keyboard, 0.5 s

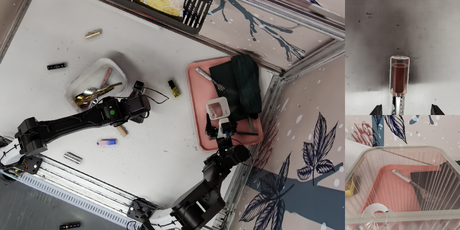R 176 1030 94, -20 17 97, 98 1 20, 67. L -138 1074 119, 22 96 17, 92 -15 -36, 50. Camera 1115, 0 100 9, 100 0 0

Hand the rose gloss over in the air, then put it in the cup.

R> a1 f16 s2 l1 x40 L> a1 x1
